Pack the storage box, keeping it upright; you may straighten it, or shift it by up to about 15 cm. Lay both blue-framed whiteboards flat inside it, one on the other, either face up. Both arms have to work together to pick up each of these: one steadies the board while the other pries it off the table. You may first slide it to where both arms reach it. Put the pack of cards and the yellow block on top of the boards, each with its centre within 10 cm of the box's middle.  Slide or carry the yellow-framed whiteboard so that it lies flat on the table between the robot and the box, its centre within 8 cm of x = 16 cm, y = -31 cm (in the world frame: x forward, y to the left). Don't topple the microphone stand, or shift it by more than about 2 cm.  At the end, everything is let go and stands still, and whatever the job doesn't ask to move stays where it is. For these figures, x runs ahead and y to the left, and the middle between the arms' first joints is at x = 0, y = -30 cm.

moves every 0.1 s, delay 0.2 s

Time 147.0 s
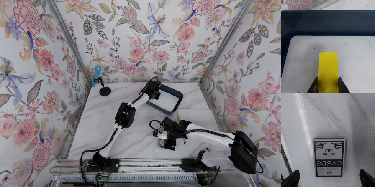C550 R542708317481598504516499599093 L535709421538570561584502446029

L501530498497501500490
L500530497497501501490
L500528497496501501514
L500527497496501501507
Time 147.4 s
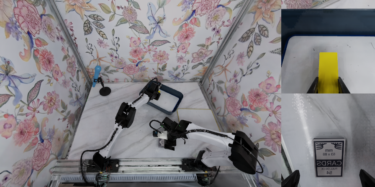C550 R542708317481598504516499599093 L536711421538569561584502446029

L500526497496501501500
L500525497496501501500
L499522497497500501500
L499514498
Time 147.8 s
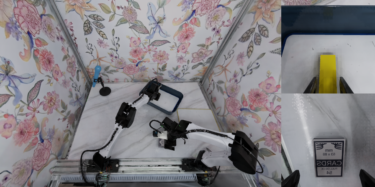C550 R542708317481598504516499599093 L536714421538570560584501445036

L499505499
L499502498499500500516
L499501498499500500516
L498498498498500501509
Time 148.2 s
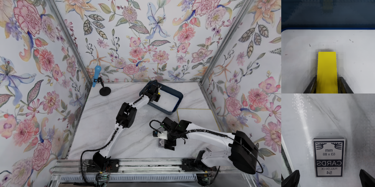C550 R542708317481598504516499599093 L536716421539570560584501445046

L497495498
L497488498
L497481498
L498470499
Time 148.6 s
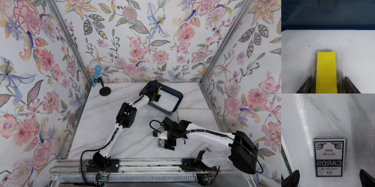C550 R542708317481598504516499599093 L536716421539571559583501445051

L498461500
L498455500
L497455499
L496466498
